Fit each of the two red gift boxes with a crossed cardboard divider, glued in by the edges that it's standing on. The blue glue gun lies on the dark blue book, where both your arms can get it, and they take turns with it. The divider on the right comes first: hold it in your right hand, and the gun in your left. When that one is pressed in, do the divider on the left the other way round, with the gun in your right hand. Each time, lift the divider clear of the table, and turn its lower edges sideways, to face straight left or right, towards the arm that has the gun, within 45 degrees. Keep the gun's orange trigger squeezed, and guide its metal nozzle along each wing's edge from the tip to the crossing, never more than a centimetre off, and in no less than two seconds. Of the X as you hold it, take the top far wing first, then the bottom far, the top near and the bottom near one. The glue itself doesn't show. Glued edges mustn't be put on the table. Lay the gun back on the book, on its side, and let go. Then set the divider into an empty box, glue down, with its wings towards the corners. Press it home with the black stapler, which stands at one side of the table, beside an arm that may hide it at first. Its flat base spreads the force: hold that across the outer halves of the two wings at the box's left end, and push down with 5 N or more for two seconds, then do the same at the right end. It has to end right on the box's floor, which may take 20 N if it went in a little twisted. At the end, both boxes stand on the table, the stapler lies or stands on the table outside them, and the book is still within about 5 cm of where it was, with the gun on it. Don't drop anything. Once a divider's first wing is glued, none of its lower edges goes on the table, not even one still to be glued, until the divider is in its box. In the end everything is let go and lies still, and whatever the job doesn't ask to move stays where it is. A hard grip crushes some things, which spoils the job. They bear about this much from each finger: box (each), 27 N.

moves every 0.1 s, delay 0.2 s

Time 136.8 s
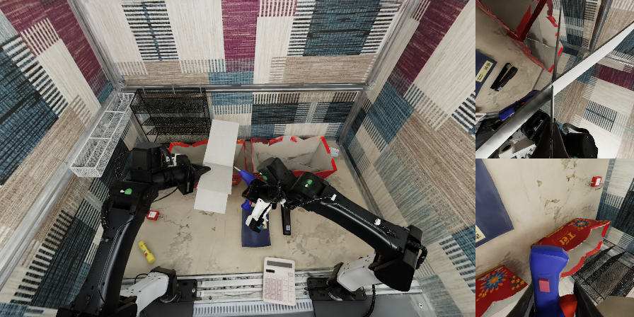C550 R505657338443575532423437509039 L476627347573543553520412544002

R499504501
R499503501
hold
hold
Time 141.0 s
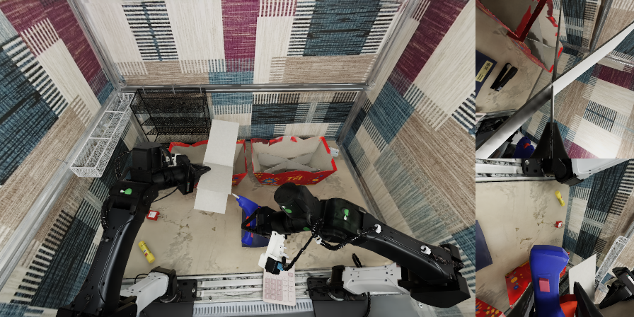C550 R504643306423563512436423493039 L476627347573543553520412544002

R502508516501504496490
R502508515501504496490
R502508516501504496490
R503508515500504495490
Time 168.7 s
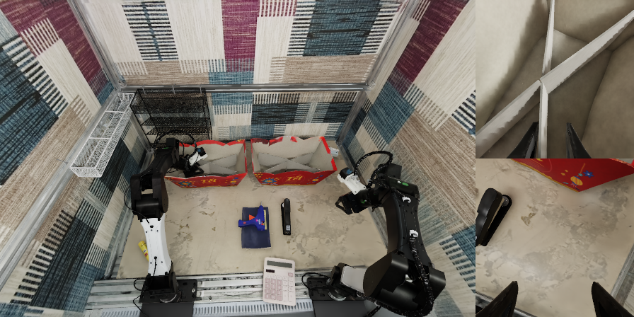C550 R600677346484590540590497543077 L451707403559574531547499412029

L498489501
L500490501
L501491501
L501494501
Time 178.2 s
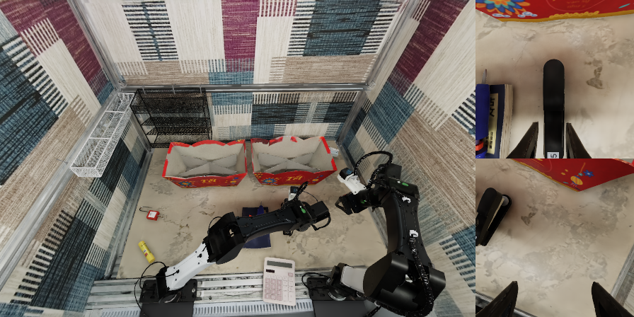C550 R600677346484590540590497543077 L552706345502582557600502494030

L502497500
L502502501500500499524
L502508502500500499524
L502517504500500499513
L502524505
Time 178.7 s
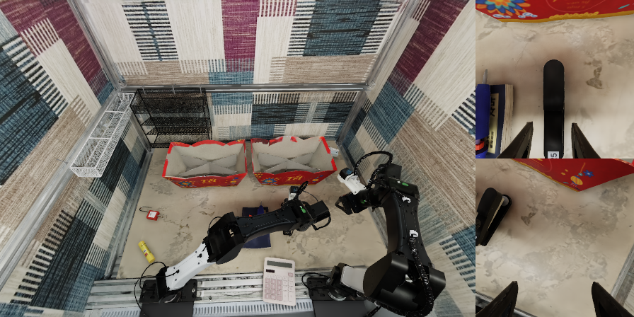C550 R600677346484590540590497543077 L552706345502582557600502494047

L500524505
L501524505
L502523506
L501525507
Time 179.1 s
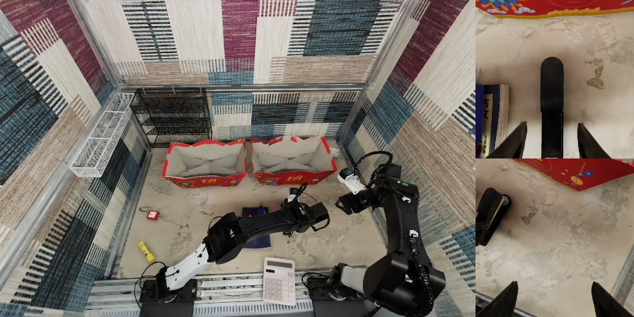C550 R600677346484590540590497543077 L552709345503582558600501494053

L499526507
L497526506
L496526506
L497526506
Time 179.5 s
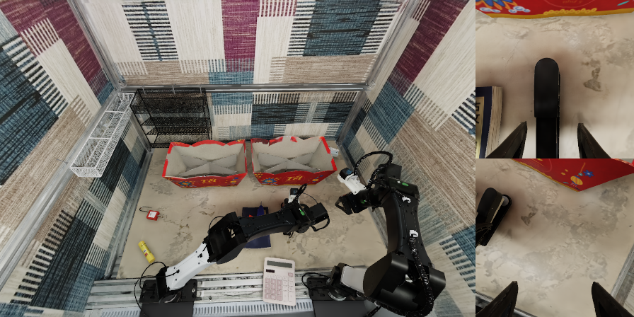C550 R600677346484590540590497543077 L554711346505581558600499494053

L497527506
L497526505
L496524504
L496521504
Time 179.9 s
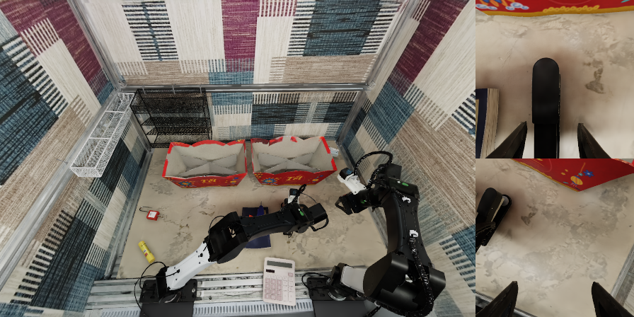C550 R600677346484590540590497543077 L554713347505581558600499494053

L496519503
L496518503
L496518503
L496517503
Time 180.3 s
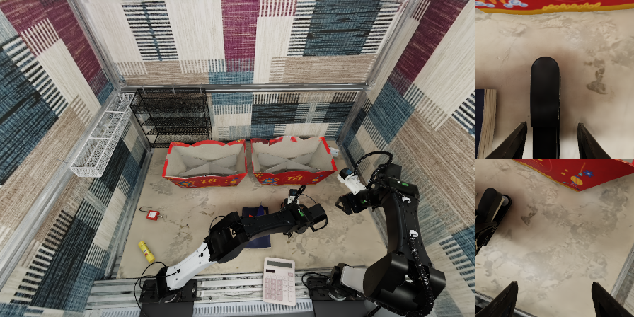C550 R600677346484590540590497543077 L554714347505581558600499494053

L497512501
L499504500
L502498499
L502497500
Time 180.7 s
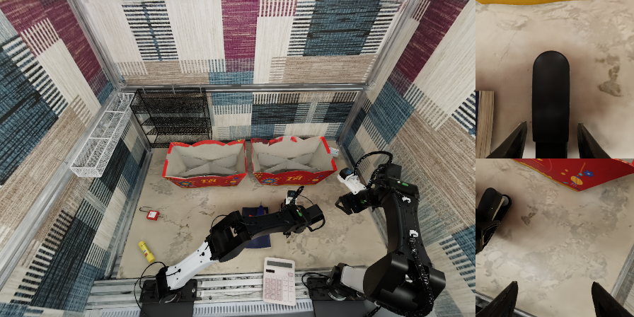C550 R600677346484590540590497543077 L552719348502582557600501494053

L502497499
L501497499
L501497500
L501497500
L501497500
L501497500
L501497500
L501497500
L501498499500500499495
L501497500500500499495
L501498500500500499494
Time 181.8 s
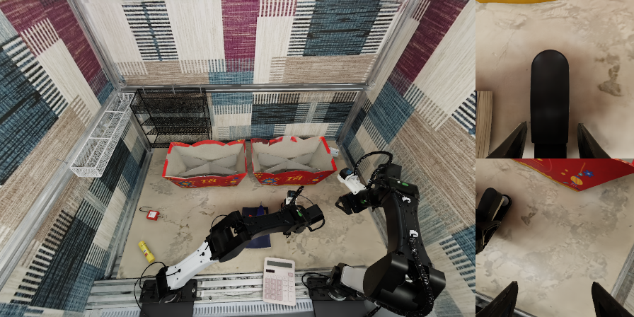C550 R600677346484590540590497543077 L552719348503582557600501494053

L501498500500500499494
L501498500500500499494
L501498500500500499494
L500498500500500499494
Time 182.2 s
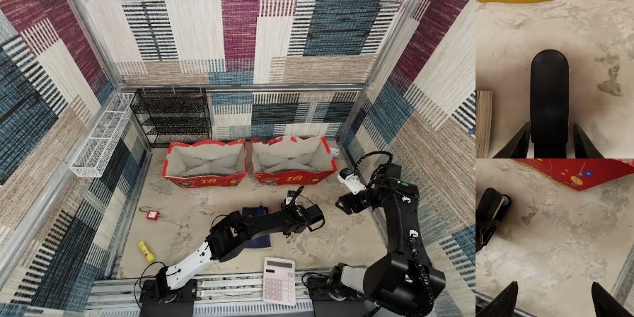C550 R600677346484590540590497543077 L552719348503582557600501494046

L500498500501500500494
L500498500501500500494
L500498500501500500494
L499498501500500500494
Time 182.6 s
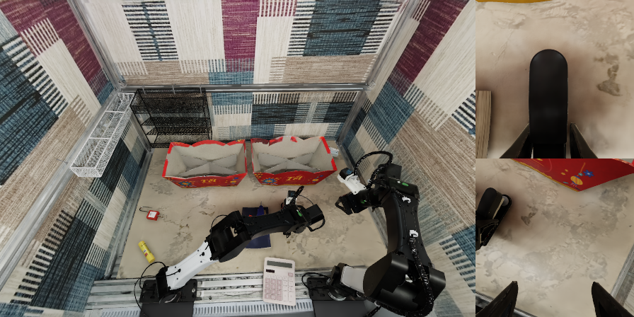C550 R600677346484590540590497543077 L553719348503582557600501494036

L499498501500500500494
L499498500500500500494
L499498500500500500494
L500498500500500500494
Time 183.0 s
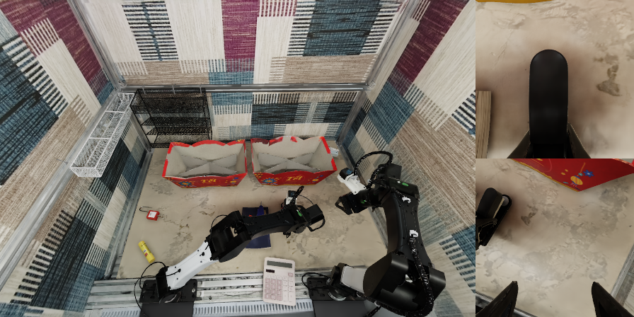C550 R600677346484590540590497543077 L553719348503582557600501494028

L499498500500500500494
L499498500500500500495
L500498500500500500495
L500498500500500500507
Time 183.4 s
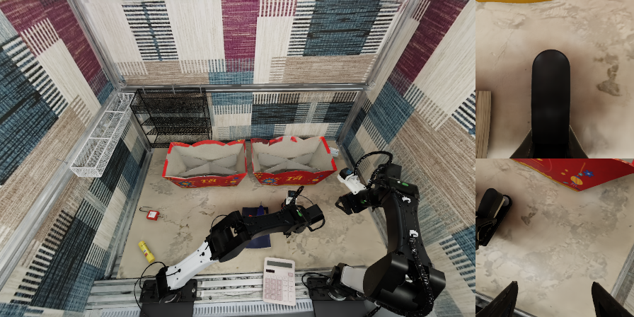C550 R600677346484590540590497543077 L553719348503582557600501494026

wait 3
L499493500
L499488500
L499475500
L499463500
L498447502
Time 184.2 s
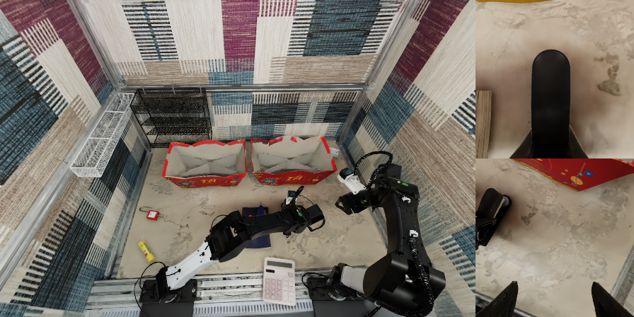C550 R600677346484590540590497543077 L552719348503583556600501494026

L497437506502500498500
L483429511
L469426516502500500500
L455427521
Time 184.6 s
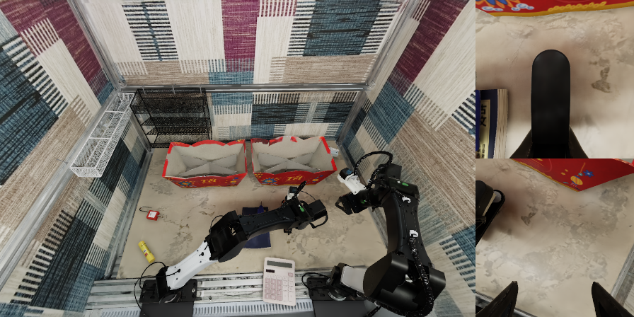C550 R600677346484590540590497543077 L552709347502583555600503493026

L449430523501500502500
L446438523
L445447519499501503500
L451461517498502503500
